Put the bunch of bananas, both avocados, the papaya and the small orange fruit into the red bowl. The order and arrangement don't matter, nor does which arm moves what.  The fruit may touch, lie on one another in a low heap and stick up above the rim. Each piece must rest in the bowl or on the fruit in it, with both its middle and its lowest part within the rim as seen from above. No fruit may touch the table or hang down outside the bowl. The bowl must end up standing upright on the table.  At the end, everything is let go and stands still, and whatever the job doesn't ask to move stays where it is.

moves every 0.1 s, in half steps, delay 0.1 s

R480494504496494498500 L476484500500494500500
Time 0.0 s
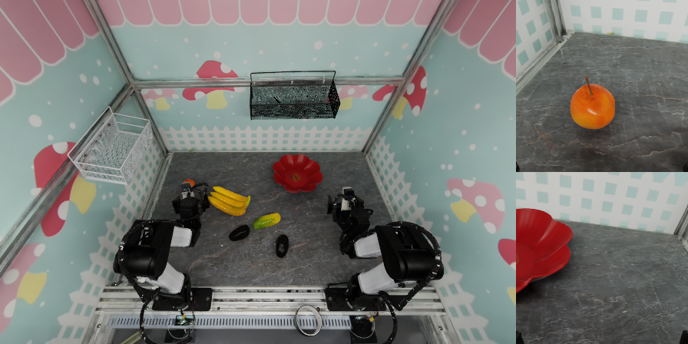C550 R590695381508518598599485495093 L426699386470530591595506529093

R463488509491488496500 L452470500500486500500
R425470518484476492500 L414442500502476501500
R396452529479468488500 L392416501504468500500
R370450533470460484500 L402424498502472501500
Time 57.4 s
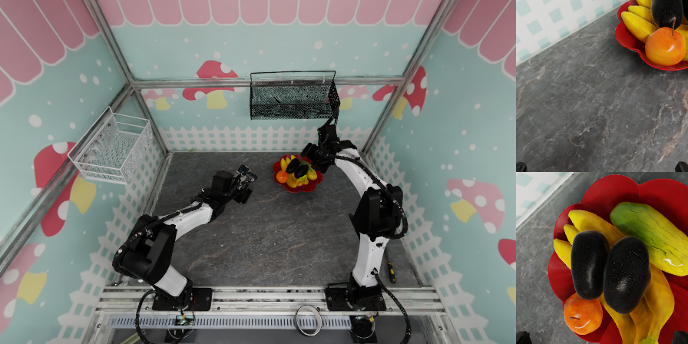C550 R559681417481582555577547456084 L486686393543549576580520443084

R500462487
R499460488
R498460490
R499460493506498501500
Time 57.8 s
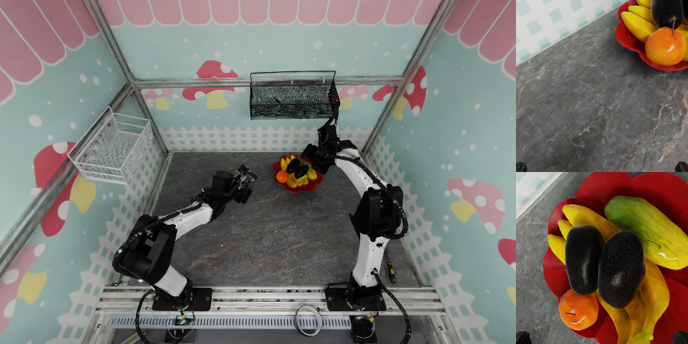C550 R559681416481583553577546455084 L486686393543549576580520443084

R499466497506498501500
R497478501
R499494502
R500504500
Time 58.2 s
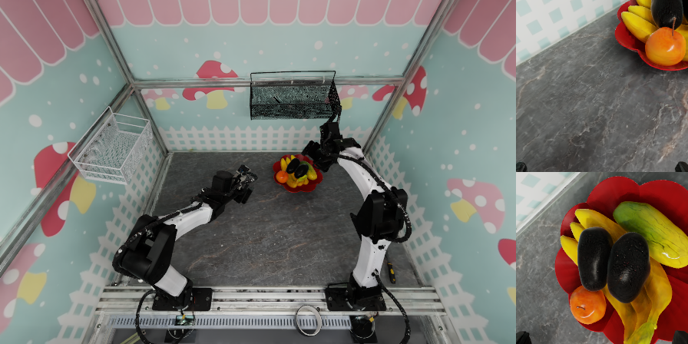C550 R559676415481581556576548457084 L486686393543549576580520443084

R500508500
R499506502
R499506502
R499506502
R499506502
R499506502
R499506502
R499506502
R499504502
R499506502
R499504502
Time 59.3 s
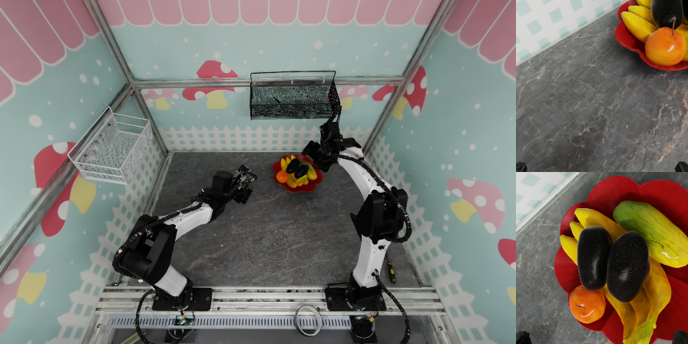C550 R559676415481581555577547457084 L486686393543549576580520443084

R499504502
R499504502
R499504502
R499504502
R499504502
R499504502
R499504502
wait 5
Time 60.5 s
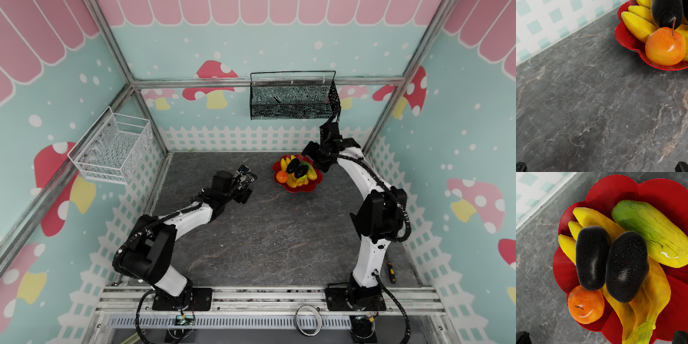C550 R559676415481581555577547457084 L486686393543549576580520443084

hold
hold
hold
hold
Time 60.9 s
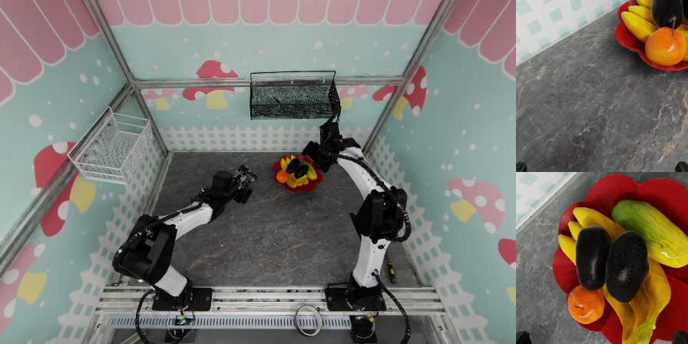C550 R559676415481581555577547457084 L486686393543549576580520443084

done
